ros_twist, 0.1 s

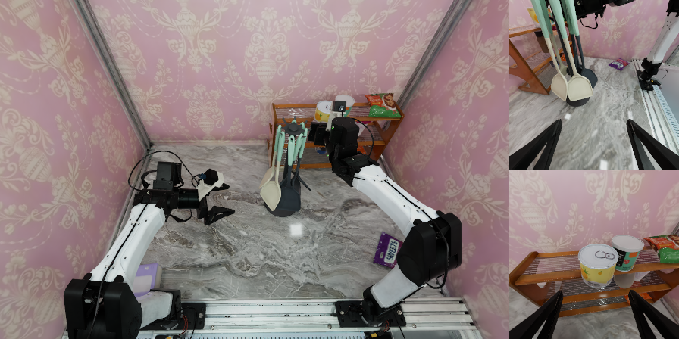R 509 -199 331, 98 -8 -20, -8 -100 0, 89. L 269 132 244, 21 -91 -36, -97 -23 1, 89. Camera -121 60 857, 63 -1 -77, -1 -100 1

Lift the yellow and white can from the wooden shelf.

right_twist: {linear: {x: 0.000, y: 0.000, z: 0.000}, angular: {x: 0.00, y: 0.00, z: 0.00}}
right_gripper: {position: 0.088}
left_twist: {linear: {x: -0.029, y: -0.044, z: 0.034}, angular: {x: -0.03, y: -0.02, z: -0.18}}
left_gripper: {position: 0.089}
